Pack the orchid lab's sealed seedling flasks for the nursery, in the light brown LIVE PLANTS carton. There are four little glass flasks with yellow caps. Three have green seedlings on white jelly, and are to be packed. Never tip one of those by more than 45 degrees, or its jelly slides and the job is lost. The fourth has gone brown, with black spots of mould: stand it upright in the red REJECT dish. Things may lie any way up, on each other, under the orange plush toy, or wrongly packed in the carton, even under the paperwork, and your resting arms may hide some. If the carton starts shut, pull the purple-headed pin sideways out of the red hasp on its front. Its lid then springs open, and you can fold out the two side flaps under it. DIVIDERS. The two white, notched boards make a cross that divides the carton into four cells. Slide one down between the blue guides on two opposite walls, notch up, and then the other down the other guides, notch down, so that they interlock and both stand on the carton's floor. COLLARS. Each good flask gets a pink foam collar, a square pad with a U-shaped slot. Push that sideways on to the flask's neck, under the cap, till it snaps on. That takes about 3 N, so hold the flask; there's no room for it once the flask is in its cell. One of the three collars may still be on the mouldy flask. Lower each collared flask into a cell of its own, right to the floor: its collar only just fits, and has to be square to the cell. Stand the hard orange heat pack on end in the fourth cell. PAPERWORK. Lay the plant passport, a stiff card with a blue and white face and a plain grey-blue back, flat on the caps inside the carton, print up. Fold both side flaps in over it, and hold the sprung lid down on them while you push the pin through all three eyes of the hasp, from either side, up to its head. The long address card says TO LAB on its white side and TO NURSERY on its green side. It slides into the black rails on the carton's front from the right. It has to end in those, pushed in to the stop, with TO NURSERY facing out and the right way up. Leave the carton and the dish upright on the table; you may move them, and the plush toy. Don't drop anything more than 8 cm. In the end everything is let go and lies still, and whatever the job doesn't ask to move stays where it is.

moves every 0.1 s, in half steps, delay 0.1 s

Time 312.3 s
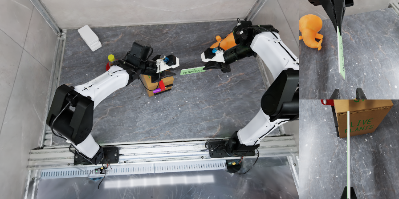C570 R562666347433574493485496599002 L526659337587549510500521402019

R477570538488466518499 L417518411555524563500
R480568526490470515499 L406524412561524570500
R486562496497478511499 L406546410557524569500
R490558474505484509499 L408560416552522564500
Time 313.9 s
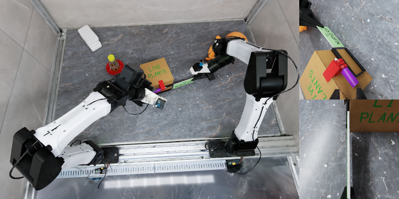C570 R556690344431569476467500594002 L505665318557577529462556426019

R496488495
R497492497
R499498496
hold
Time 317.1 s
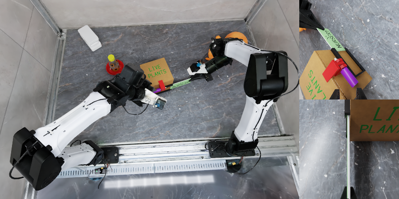C570 R552688343431568476467500595002 L505665318557577529463556426019

hold
R491498498
R482498497
R467498495
R454498492502502499499
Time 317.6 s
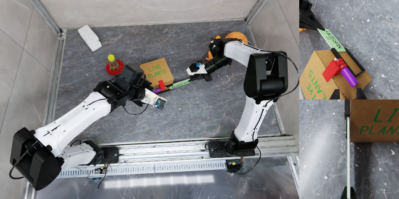C570 R550688342431568476467500594002 L505665318557577529463556426019

R447498490
R445498489
R445498489
R444498487
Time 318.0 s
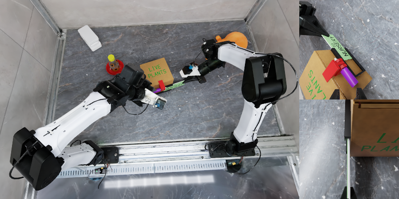C570 R540688338431569477467499594002 L505665318557577529463556426019

R449498488
R455498488
R464500490
R471500492
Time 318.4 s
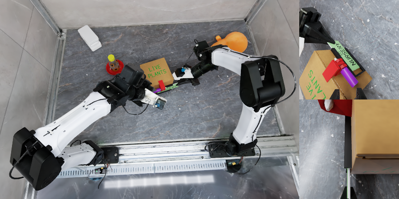C570 R534688336431569477468499595002 L505665318557577529463556426019

R480500495501500502499
R484500496
R491500498
R491500498
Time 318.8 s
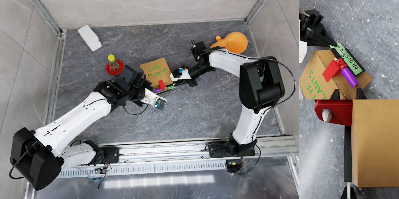C570 R532688336431569478468499595002 L505665318557577529463556426019

R492500500
R492502500
R492502500
R492502500
R494502500
R494502500
R494502500
R494500500
R494500500
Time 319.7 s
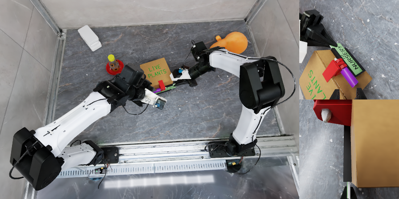C570 R532688336431569478468499595002 L505665318557577529463556426019

R496500499
R496500499
R496500499
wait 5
R498500501500498500515
R498500501500498500515
R498500501500500500511
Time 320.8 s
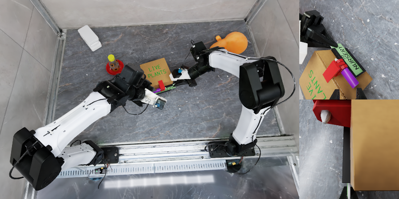C570 R531688335431568477467499594015 L505665318557577529463556426019

R509502508
R509502508
R509502508
R524486512
R537470514501500498500
R548438514497502497500
R557414504493504496500
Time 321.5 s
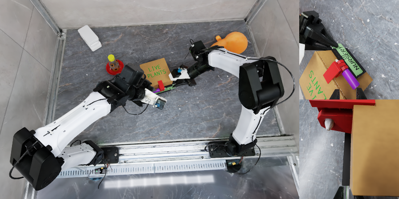C570 R532683337430568477466498594015 L505665318557577529463556426019

R549410498494504493500
R537406498500502494500
R527430494
R526462490498502494500
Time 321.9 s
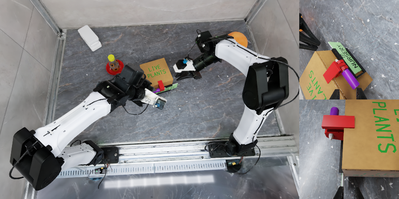C570 R534671339429567478467496594015 L505665318557577529463556426019

R527486486494502493500
R528494488496502493500
R527496492496502493500
R526496495498504492500
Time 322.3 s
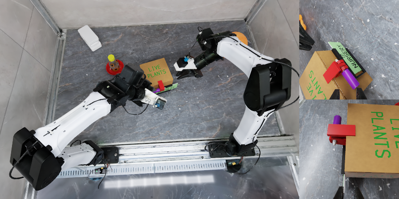C570 R534670338430567476466498594015 L505665318557577529463556426019

R524496497500504494500
R518496499502502493500
R512500497
R507506496
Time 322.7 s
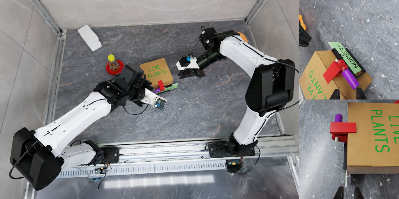C570 R537669338430568478468498595015 L505665318557577529463556426019

R503508497
R501506498
R499504498
hold
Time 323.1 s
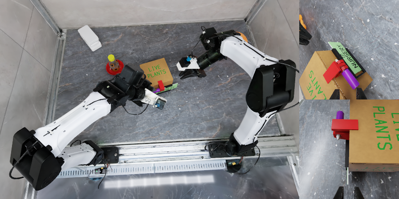C570 R537669338432569477468499595015 L505665318557577529463556426019

hold
hold
R501522504501500502485
R506544507501500502485
R511568509
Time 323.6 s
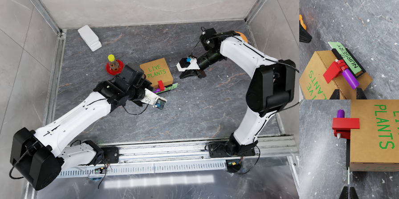C570 R538671336432569477467500595000 L505665318557577529463556426019

R516586518
R514596519
R511600516
R495586505501500502500
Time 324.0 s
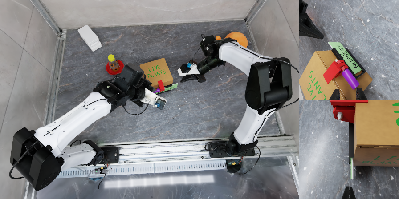C570 R540683336432569476468500595000 L505665318557577529463556426019

R482572503498500501500
R473552501
R468538499
R469524494
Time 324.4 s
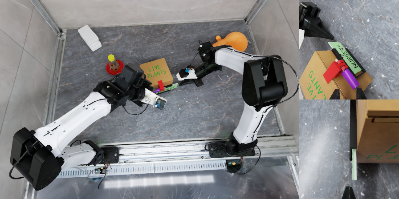C570 R539690336432570477467499594000 L505665318557577529463556426019

R472516496
R479512500
R484510501499502502500
R485508500
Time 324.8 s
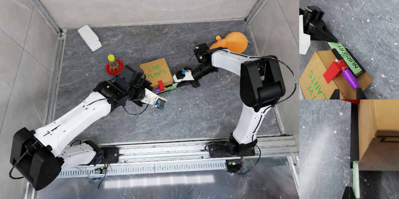C570 R536691335432570477467500595000 L505665318557577529463556426019

R488508501
R491498507
R495492512
R495492512
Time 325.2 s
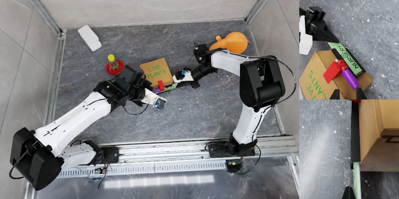C570 R536691335432570477467500595000 L505665318557577529463556426019

R495492512
R494494510
R493496510
R493496510
